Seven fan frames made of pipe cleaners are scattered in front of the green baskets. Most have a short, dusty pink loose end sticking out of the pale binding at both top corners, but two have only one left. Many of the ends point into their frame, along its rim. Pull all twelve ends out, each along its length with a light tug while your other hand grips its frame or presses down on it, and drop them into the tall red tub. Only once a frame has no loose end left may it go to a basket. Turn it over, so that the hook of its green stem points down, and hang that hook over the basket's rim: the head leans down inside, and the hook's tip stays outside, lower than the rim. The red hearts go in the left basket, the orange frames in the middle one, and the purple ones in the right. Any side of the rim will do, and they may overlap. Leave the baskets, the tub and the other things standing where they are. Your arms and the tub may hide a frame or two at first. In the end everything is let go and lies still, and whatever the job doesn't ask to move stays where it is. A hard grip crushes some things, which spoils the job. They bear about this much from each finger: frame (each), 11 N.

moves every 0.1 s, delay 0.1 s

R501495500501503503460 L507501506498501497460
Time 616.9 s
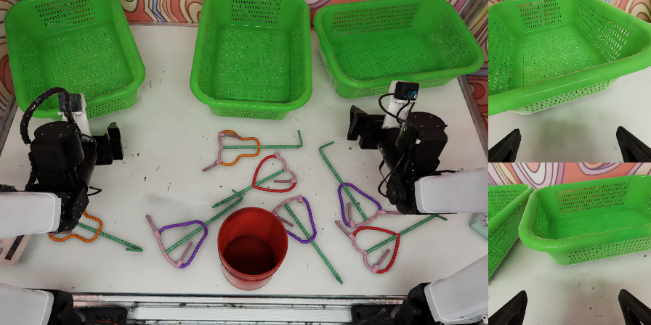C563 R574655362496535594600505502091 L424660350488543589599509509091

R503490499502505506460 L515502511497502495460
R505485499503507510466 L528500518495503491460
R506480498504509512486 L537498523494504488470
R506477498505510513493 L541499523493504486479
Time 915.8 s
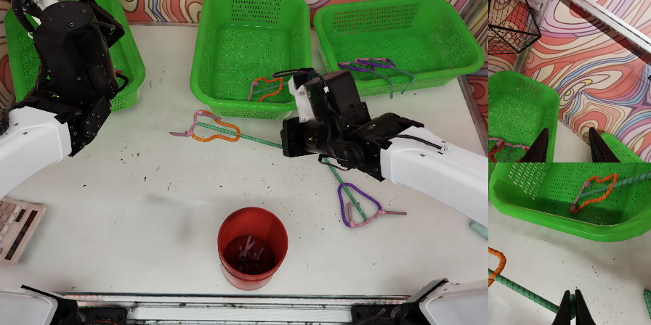C563 R522649342462578550592527528005 L436600373466504594580448531037

R476497498483505514500 L516469475515502493500
R474496497481506516500 L518473472516502491500
R469491500479507518500 L527479468517505489500
R468488500478509519500 L531480465518506487500
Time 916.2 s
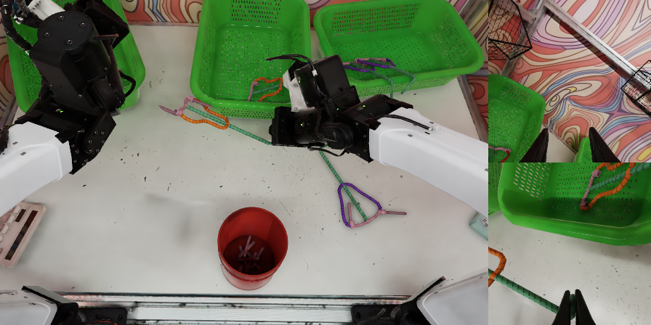C563 R516648343455579541589542517005 L442592366469493595577440521037

R468484500479508518500 L532486464517506486500
R469481499480507518500 L532490464516507485500
R473483498482506515500 L527493468514506486500
R473479497483505515500 L525498469512506486500
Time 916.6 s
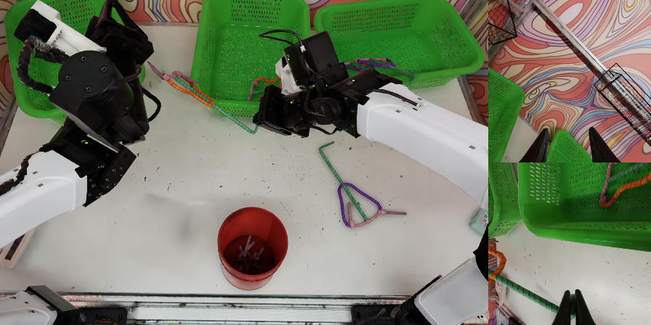C563 R507643345445577532582557500005 L454590357475484596571430507037

R471475497484504515500 L525502468510506486500
R469470498485503516500 L527507466509508486500
R475479497489501512500 L517504475507505489500
R476478494488501512500 L516508477505505491500
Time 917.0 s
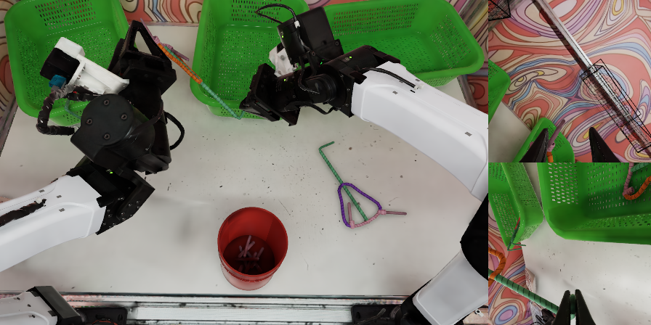C563 R501634348437573527573567488005 L464592348480480596562422496037

R475477492486501512500 L518514478503505492500
R472471493485501513500 L525524476501507493500
R476477493488500511500 L521521482500506496500
R479480490487500510500 L516520485500505497500
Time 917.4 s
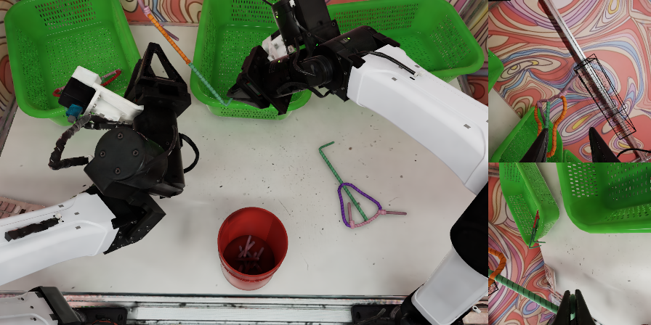C563 R495626348430568523565573479005 L471596341484478596556418491037

R482485488485500509500 L512518487500504498500
R482484488485500508500 L514520487499504499500
R483485489486499508500 L515520488498505500500
R485489489489499506500 L510514491499503500500
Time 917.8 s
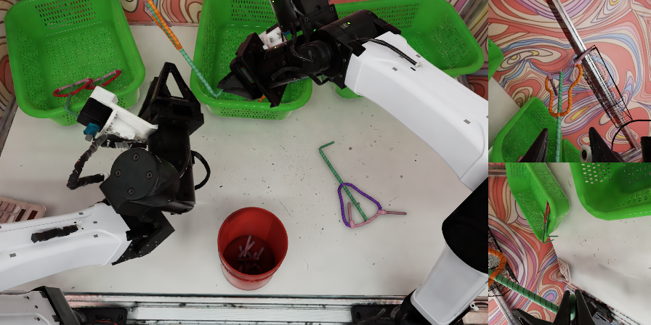C563 R491620347426565517558575469005 L475601338487479597554417489037

R488494490491498505500 L506511496499503500500
R490498491493498503500 L505511500499503501500
R490498493495498503500 L506511502499503501500
R490497494496498503500 L507511504499504502500
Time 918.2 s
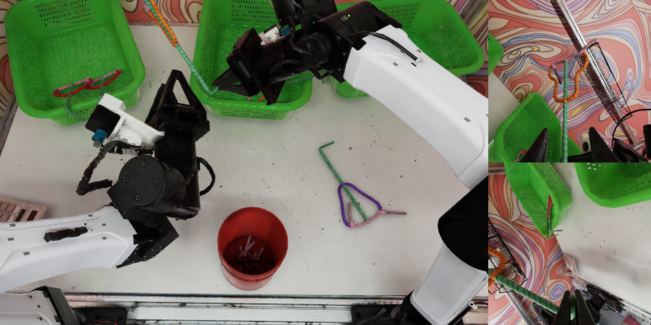C563 R490617346424564514556574463005 L477604337488480597554416489037

R490496494496498503500 L509510504499505501500
R490496495496498503500 L509507505499505501500
R491497495497497503500 L508505504499505501500
R491499495497497503500 L507503503500505501500
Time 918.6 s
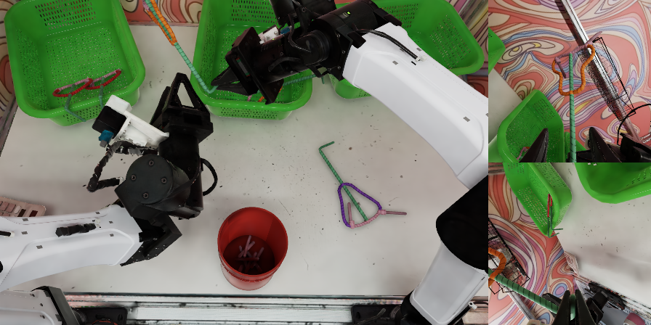C563 R489617345424563513555574461005 L478607339489481598554416490037

R492500495498497503500 L507502502500504501500
R492499496499497503500 L507501502500504501500
R492499496499497503500 L506501501500504501500
R493500497499498502500 L506499500500504501500
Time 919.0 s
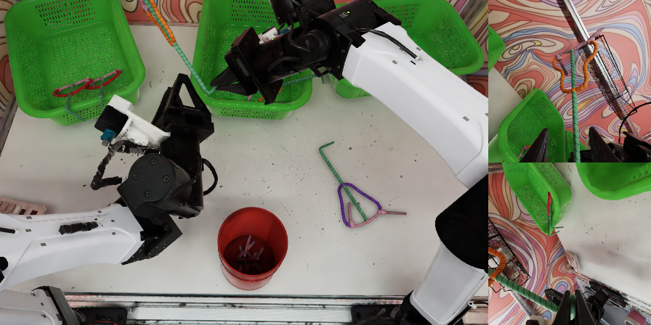C563 R489616344423563511555574460005 L478608339490482598554416490037

R494499499 L505499500500503501500
R497498501 L504499500500503501500
R498496502 L503499500
R499496502 L502498500
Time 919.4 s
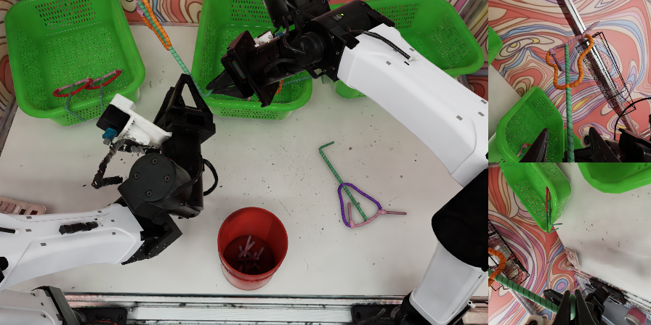C563 R487617343422562508554573460005 L479608339493482598554417489037

R500497502
L499498499
L498497499
L498497499
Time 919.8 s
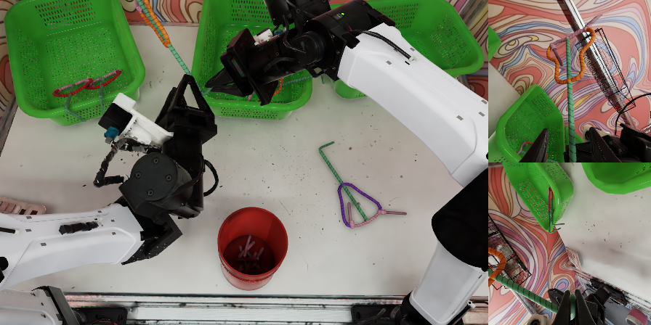C563 R487616344422562509554574460005 L480608339494482598555417488037

L498497499
L499499500
hold
hold
